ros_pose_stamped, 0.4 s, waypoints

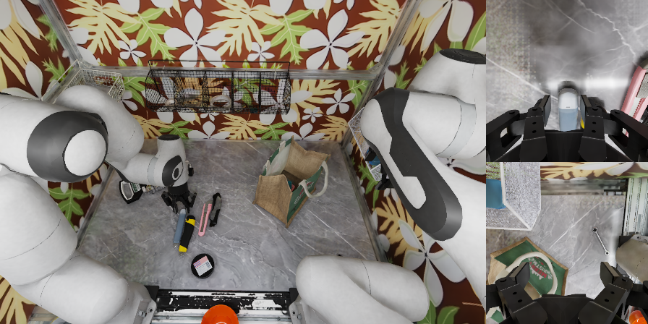R 270 -411 381, 4 -2 -100, -100 0 -4, 85. L 334 188 29, -30 1 -95, -4 -100 0, 36. Camera -114 -61 887, 63 0 -77, 2 -100 1
right_pose: {position: {x: 0.2699, y: -0.4113, z: 0.3807}, orientation: {x: -0.708, y: 0.706, z: -0.021, w: 0.010}}
right_gripper: {position: 0.0849}
left_pose: {position: {x: 0.3340, y: 0.1877, z: 0.0286}, orientation: {x: -0.988, y: 0.020, z: 0.151, w: 0.001}}
left_gripper: {position: 0.0365}

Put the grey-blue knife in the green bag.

right_pose: {position: {x: 0.2697, y: -0.4119, z: 0.3810}, orientation: {x: -0.708, y: 0.706, z: -0.021, w: 0.010}}
left_pose: {position: {x: 0.3346, y: 0.1877, z: 0.0234}, orientation: {x: -0.989, y: 0.016, z: 0.146, w: 0.001}}
left_gripper: {position: 0.0366}
